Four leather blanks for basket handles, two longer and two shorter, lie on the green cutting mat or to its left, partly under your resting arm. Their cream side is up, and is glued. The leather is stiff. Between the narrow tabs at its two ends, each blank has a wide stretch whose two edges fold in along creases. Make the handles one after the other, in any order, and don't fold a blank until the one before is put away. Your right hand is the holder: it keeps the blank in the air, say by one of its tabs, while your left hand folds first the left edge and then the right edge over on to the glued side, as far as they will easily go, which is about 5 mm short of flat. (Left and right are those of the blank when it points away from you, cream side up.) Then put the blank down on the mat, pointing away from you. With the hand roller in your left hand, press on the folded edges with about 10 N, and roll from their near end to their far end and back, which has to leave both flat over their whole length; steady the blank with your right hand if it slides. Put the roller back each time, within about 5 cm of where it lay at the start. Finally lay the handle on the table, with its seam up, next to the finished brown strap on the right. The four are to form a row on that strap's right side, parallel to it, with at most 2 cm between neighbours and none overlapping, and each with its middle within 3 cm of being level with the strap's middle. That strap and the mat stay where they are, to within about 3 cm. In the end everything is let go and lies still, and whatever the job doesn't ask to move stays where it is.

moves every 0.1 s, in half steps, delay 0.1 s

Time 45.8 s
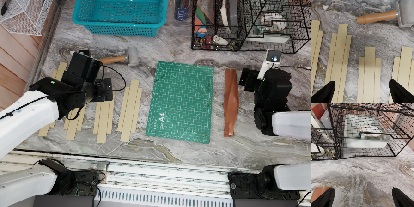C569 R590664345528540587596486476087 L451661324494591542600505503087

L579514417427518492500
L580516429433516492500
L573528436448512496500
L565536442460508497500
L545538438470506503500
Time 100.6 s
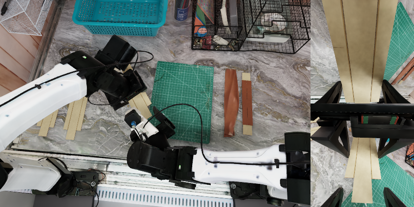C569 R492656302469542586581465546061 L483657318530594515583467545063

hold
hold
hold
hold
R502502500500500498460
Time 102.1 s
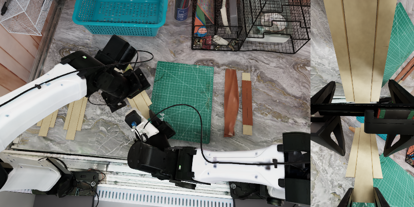C569 R492656302469542585581464547029 L483657318530594516582466546085

hold
hold
R496498500495500510490 L506496503505504492500
R494496499490500521490 L515490509511506485500
R494496497484500529490 L515492509516506477500
R494494499483500538490 L513496509518504472500
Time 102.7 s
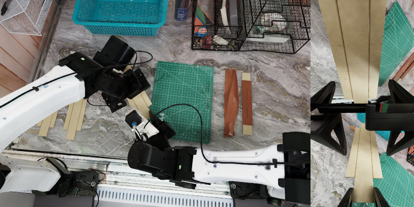C569 R493658301468544584582467548029 L485656318535592518582461543085

R492484499482500546490 L509498509517502468500
R488476499482500550490 L511496513519502466500
R484472499480500554490 L515492517519502464500
R482472500480500554490 L518488519521502464500
R484474497480500554490 L522482518521502464500
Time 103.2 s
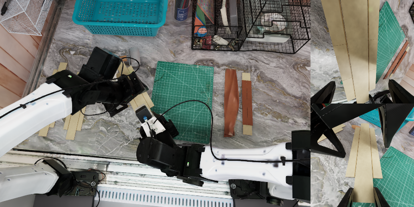C569 R493659302460547579586489549029 L484657317550583525573444539085

R486476497480500552490 L522478518521502464500
R488476497482500550490 L526468520519502466500
R488474499484500546490 L528462522517500468500
R488474499489500537490 L532454523514500475500
R486472499493500531490 L532450523510498481500
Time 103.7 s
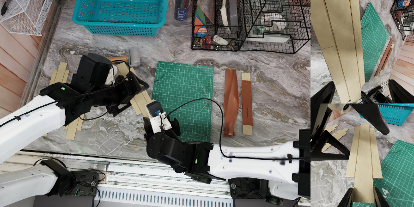C569 R494660302453546575587511548029 L486654318562572532564430533086

R486474497494498525490 L528456520507500485500
R486474497498496520490 L526456518505500488500
R488478497501496512490 L523462516501500494500
R492484497504496502490 L519472510500500500500
R492486497507496491490 L519480508495502506500
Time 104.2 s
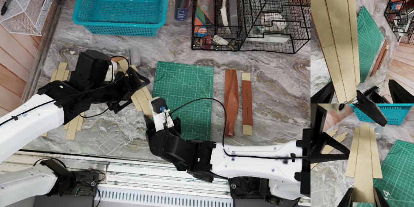C569 R495659303453545576588516546029 L487651320562571533563430534086

R492486495513496483490 L517488509493502513500
R492486495516496475490 L515498509490500519500
R492486495519496468490 L511504507488500523500
R490490495521496464490 L511510507488500527500
R488492495521496462490 L509514507486500529500
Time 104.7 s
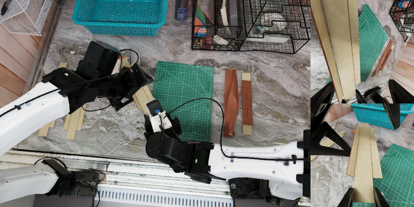C569 R495657303459545580588498547029 L489650320553580527571440538086

R488492495523496460490 L509518507487500531500
R490490495523496460490 L509520507487500531500
R490490495523496460490 L507520507487500531500
R488488495523496460490 L507522507485500531500
R488488497523496460490 L504522506485500531500
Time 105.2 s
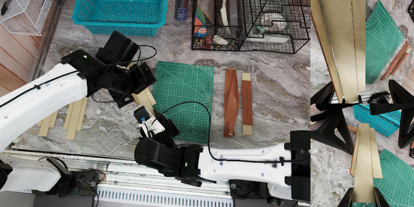C569 R495658303470543585584469545029 L491653321537591517581459543086

R488486495523498460490 L504524506485498531500
R488486495523498460490 L504524504485498533500
R486486495523498462490 L502526504485498533500
R488486495523498462490 L502526504485498533500
R486484495523496462490 L500528502485498533500
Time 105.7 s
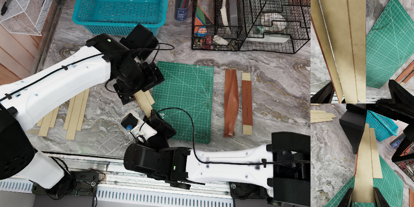C569 R495658303480539590571443540029 L492656321519598507587480545086

R486484495525498462490 L500528500485498535500
R485482493525498464490 L498528500485498535500
R485482493525498464490 L496528500483496538500
R483480493525498464490 L496528498483496538500
R483480493523498466490 L496528500485496535500
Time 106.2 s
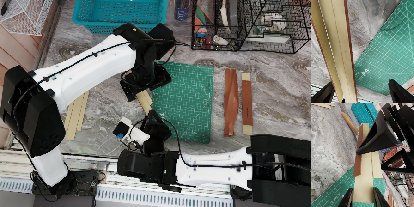C569 R495658303489531594552421532029 L494660322500600497589501545086

R481482494523498468490 L496530502485498535500
R481482494520498476490 L498524502489498531500
R481482494518498480490 L501520506490498527500
R479482492513498491490 L501514506494498521500
R479482490512498497490 L503510508497498516500
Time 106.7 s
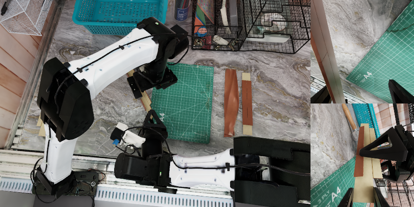C569 R495658303494523597532408524029 L495662323486598489588518544086

R477484490506498503490 L490496503501500510500
R477486488504496506490 L480484496504500504500
R477490488501496512490 L454474484508500499500
R479492490497498516490 L434464474509500493500
R486492497496500518490 L427460468511500491478
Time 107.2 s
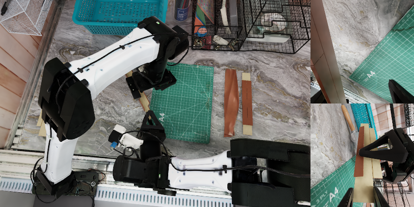C569 R493657302492521597532408522029 L490660319485598489588518544086

R496496502495502516490 L430468476511498489478
R502504502495500508490 L455488490507498493487
R504504502497500506490 L478504498
R506502503 L494510504
R506502503 L494512501
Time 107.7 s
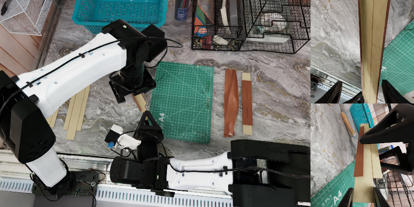C569 R491656302491522597538410523029 L483654316492600496588509546064

R506502503 L492510499496500504500
R506502503 L492510497497500506500
R506500501 L492508497496500504500
R506498501 L492508497496500504500
R504496502 L492508497496500504500
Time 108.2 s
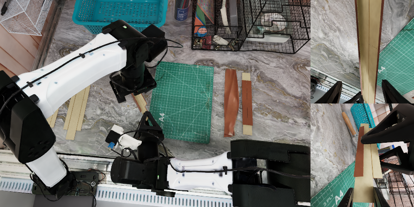C569 R492657301490522597539411524029 L482655316492600495589510545064

R502494502 L494506499
R500492500 L496506498
R500494500 L496504498
L496502498
hold
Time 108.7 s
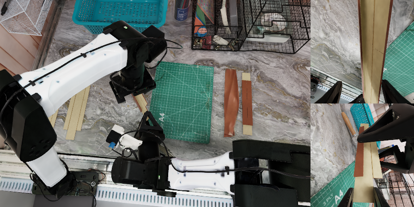C569 R492656301490522597539411525029 L482655316491599494588511545064

hold
hold
hold
R500500500498500500490 L490498497
R500500500498500502490 L479496492500504496500
R500500500496500504490 L473494488501502494500
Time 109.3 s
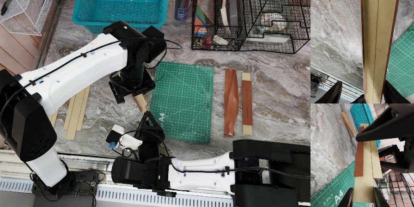C569 R492656301490523597540412525029 L480657315489599492588514545064

R498500500495500506490 L477484492505502490500
R502498502495502508490 L492478497511502483500
R502498502495502510490 L500480500512502481500
R504504502491502515490 L504484504514500477500
R506504503488502519490 L508486505514500473500
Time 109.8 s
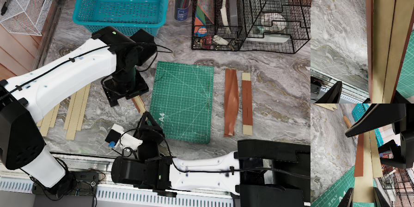C569 R491656301487526596547417529029 L477657314494600495589507544064

R506506503484502525490 L513488507515500469500
R508506505482504530490 L517488509519500464500
R512508503481504532490 L519492508521500462500
R512510503479504534490 L521494510521500460500
R514510505477504536490 L523496512521502460500
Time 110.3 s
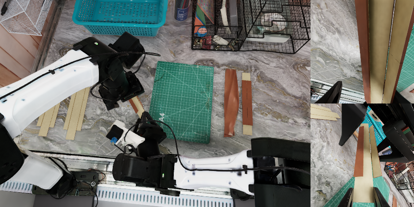C569 R489655300479534592562432539029 L477658314511599504588488546064

R515510507477506538490 L525496514521502460500
R515508507477506538490 L523496514521502462500
R513508509479506540490 L523494514523502462500
R513506509479506540490 L521492514523500462500
R513504509479508542490 L521492516523500462500
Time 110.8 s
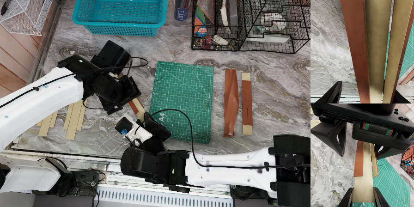C569 R490656300468542585576457549029 L479662314531594513583467544064

R511502511479508542490 L521490516523500462500
R513502511479508542490 L522492518525502462500
R511500511479508542490 L522490518525502462500
R511498511480510544490 L522490518525502462500
R511496513480510544490 L520488520527500464500
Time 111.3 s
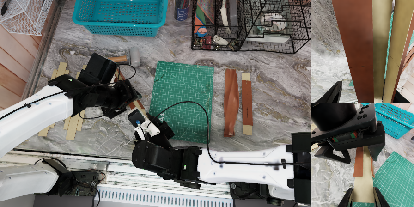C569 R490657299457545578583486554029 L480664315548585521575447541064

R511494513480510544490 L520486520527500464500
R509492515480510546490 L518484523527500462500
R509490515480510546490 L518484523527498462500
R511492517482512546490 L516486521527498462500
R513490517484512544490 L514486519525496464500
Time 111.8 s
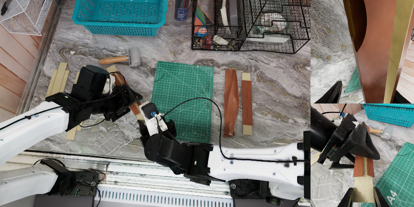C569 R490658299446546570583516553029 L482668315563572529564430534064

R512486519487512537490 L507488513521496468500
R512484521491512533490 L503490508518496470500
R512484521496514524490 L496494504510496479500
R514484521500514518490 L492500499503494486500
R514484523503514512490 L506478505499498490500
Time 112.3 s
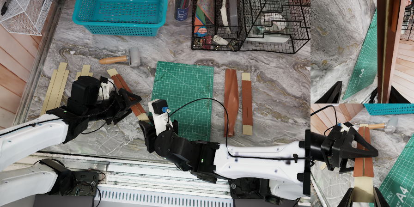C569 R490659298439544566579535550029 L482669315572560535553420529064

R514484525505514510490 L521460508499500494500
R514484525507514507490 L507454489496506498500
R514486523508512505490 L491450469494514499500
R545506514509524493490 L474420476516522497500
R575524508510536481490 L465394493536530493500
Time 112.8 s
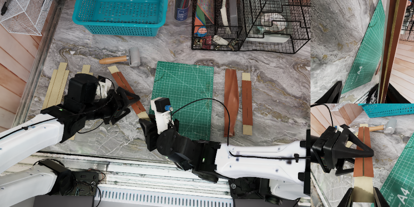C569 R492657299440542568580537548029 L479664313571562533554422531064

R591534486512544471490 L464408525550538498500
R585538463511540463490 L470430549558548503500
R570538446509534461490 L489462555561558509500
R570536448509532459490 L499480556565566511500
R563528457509532463490 L507484554569570510500
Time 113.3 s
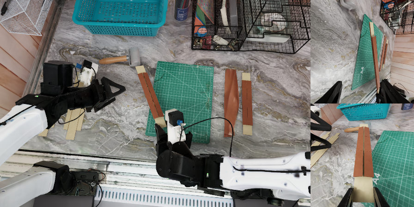C569 R506662294465544582594520529029 L469659321573561532563423502064

R557524461511532467490 L507482560573570508500
R543534466509528469490 L507480564575570508500
R533540467508526473490 L508482566575568508500
R520556472508520477490 L508484566573568508500
R508568475506514479490 L505486564573568508500
